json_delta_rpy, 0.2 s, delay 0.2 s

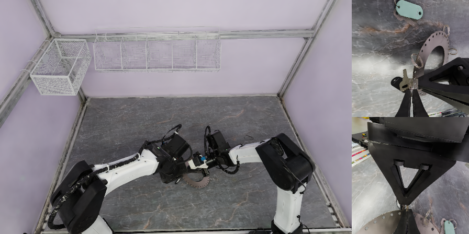R 248 16 70, -27 91 -33, 91 35 22, 2. L 231 43 85, 16 -30 -94, 26 -91 33, 2. Camera -119 62 871, 64 -1 -77, -2 -100 0

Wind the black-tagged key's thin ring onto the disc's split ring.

{"right": {"position": {"x": 1.9, "y": -1.1, "z": 0.2}, "rotation": {"roll": 0.1, "pitch": -0.4, "yaw": -0.3}, "grip": 0.00}, "left": {"position": {"x": 0.9, "y": -1.2, "z": 0.3}, "rotation": {"roll": 0.0, "pitch": 0.1, "yaw": 0.1}, "grip": 0.00}}
